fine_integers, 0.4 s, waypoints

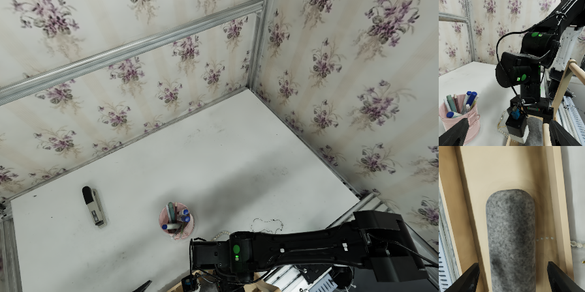R 127 15 60, -18 34 -92, 95 -17 -25, 76. L 165 143 225, 23 -97 -1, -97 -23 5, 92. Camera 151 1 757, 44 -28 -86, -54 -84 0
12731,1547,5970,-21399,-17308,-1061,7593,16501,14297,22469,14044,-10590,13391,9233

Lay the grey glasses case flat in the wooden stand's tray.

16457,-3250,12173,-20366,-17236,-788,7597,16506,14299,22442,14058,-10563,13375,9326
